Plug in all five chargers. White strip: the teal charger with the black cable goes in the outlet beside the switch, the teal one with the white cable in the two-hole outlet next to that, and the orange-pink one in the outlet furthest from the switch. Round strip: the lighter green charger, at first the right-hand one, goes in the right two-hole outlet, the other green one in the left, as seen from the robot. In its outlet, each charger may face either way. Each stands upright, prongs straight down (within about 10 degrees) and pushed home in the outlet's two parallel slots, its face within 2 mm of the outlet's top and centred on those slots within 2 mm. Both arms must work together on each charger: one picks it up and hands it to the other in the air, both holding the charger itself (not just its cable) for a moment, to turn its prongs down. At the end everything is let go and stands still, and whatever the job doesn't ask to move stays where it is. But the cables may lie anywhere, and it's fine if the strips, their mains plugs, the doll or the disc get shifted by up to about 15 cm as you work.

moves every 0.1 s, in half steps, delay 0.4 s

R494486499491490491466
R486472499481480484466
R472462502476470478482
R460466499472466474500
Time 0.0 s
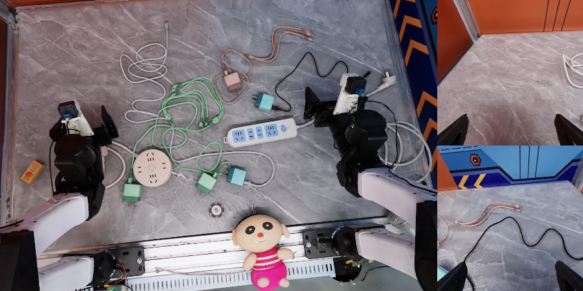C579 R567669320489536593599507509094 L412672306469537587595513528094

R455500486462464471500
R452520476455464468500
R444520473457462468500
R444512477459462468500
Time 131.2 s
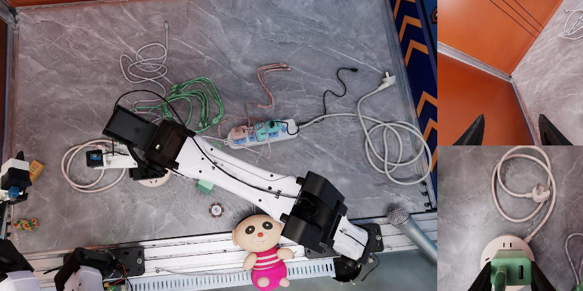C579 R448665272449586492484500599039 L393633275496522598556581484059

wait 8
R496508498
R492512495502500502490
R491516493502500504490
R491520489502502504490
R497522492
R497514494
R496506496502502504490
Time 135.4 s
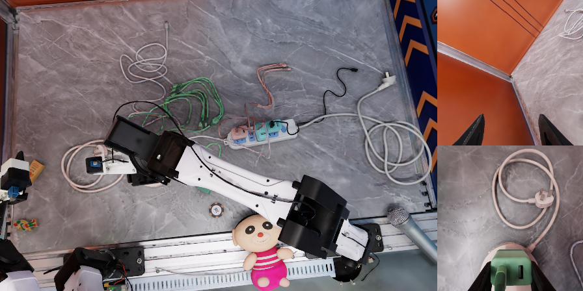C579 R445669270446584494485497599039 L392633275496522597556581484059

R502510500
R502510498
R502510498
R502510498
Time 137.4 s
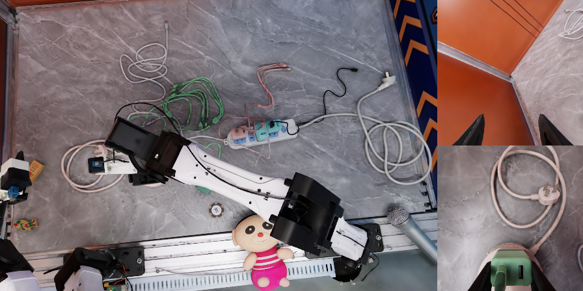C579 R445674270448585493485499599039 L392633275496522597556581484059

R580606477488502457490
R582610477488502455490
R586614475486502453490
R586614475486502453490
R586614475486502453490
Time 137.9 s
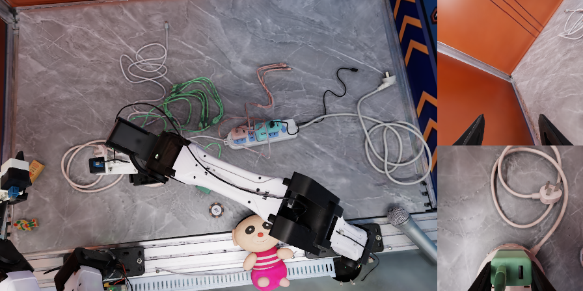C579 R445674270448585493485499599039 L392633275496522597556581484059

R586614475486502453490
R586614475486504453490
R586614475486504453490
R586614475486502453490
R586614475488502453490
R586614475488502453490
R586614475486502453490
R586614475486502453490
R586614475486504453490
R586614475486504453490
R586614475486502453490
R500500500500500500490
hold
R504504500
R506506501
R506504501
R508504501
R508502499500500496514
R508504499500500496511
R508504499500500496510
R506494501
R506486501
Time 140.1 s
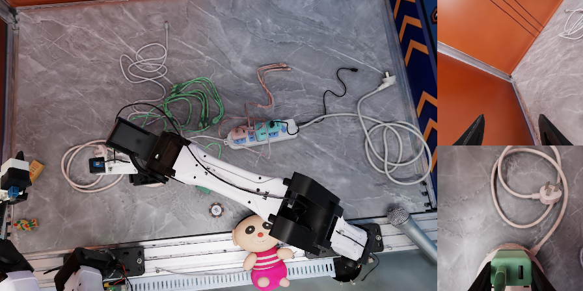C579 R445674270448585493485499599039 L392633275496522597556581484059

R504484500
R528446502
R552406504
R574374504502502504500
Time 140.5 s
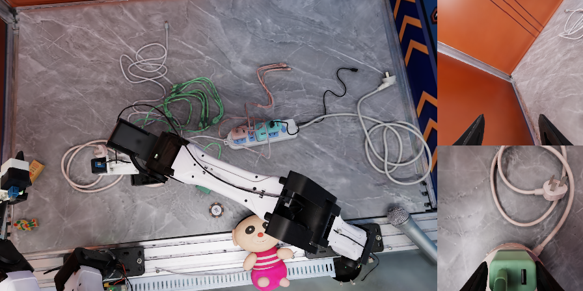C579 R446677270450586492485500599050 L392633275496522597556581484059

R584352503503502506500
R570376504501518508500
R554416499500532504500
R541454495498544502510
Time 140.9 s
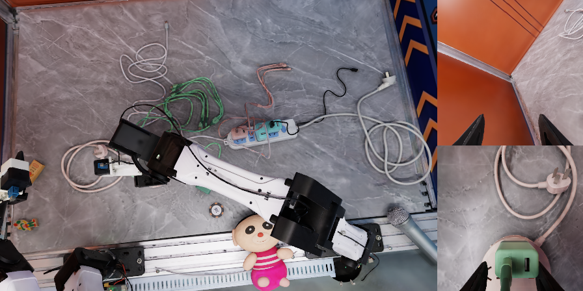C579 R451671268453588492485501599050 L392633275496522597556581484059

R534470499496552500510
R528464498498556502506
R522448500501558508500
R524446502503560510500
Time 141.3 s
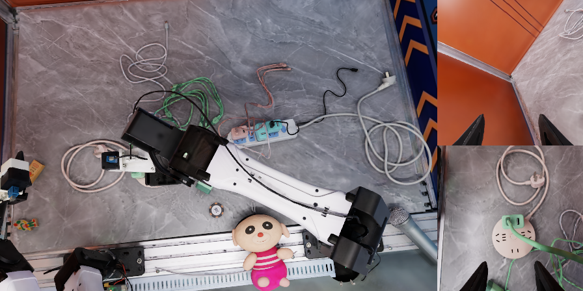C579 R461657269451587498496500600054 L392633275496522597556581484059

R526450502505562510500
R526460500505562510500
R524468498505562510500
R524474498503562510500
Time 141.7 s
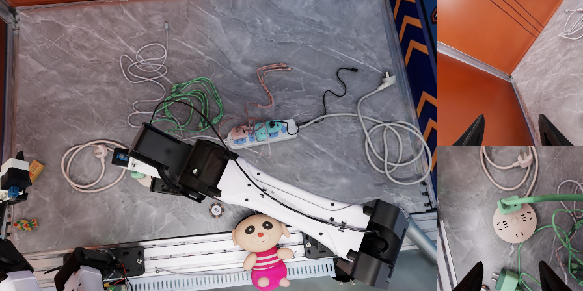C579 R466656267456589506518502598059 L392633275496522597556581484059

R522478500505564510500
R520482498505564510500
R522488496505564508500
R524490496503564508500
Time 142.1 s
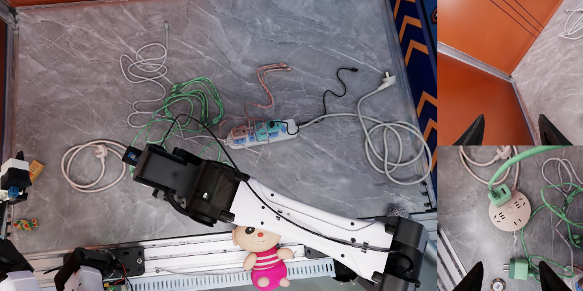C579 R471655264461590518544501590059 L392633275496522597556581484059

R526494498503564508500
R526498498503564508500
R528504496503564506500
R526508496504564504500
